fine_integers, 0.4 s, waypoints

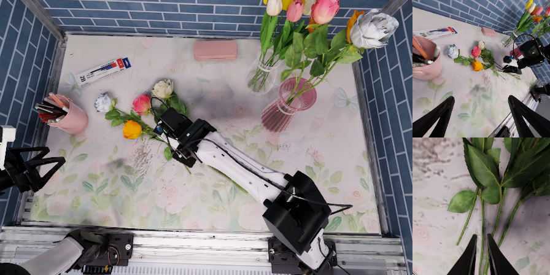R 291 50 39, 7 16 -99, 89 -45 -1, 18. L 236 380 196, 59 -59 -54, -35 -80 49, 92. Camera 146 -9 747, 26 0 -96, 3 -100 1
29099,5016,3902,-25871,-15865,-2099,1792,23596,37982,19557,23133,-1868,9583,9200

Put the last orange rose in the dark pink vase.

29180,5292,1416,-26174,-15763,-2064,1696,23617,38002,19582,23133,-1865,9583,9200
